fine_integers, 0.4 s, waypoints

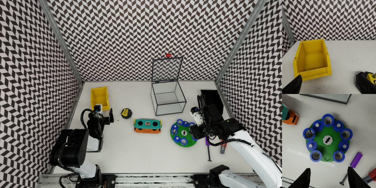R 221 -225 164, 39 14 -91, 35 -94 1, 59. L 373 303 129, 99 -1 -16, -1 -100 1, 94. Camera -117 62 886, 63 1 -77, 0 -100 -1
22056,-22471,16437,-29576,-5418,-6425,5893,37295,30344,12909,23809,-107,20296,9420

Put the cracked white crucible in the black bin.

25944,-14584,9811,-29592,-5309,-6366,5998,37299,30353,12920,23808,-106,20304,9420
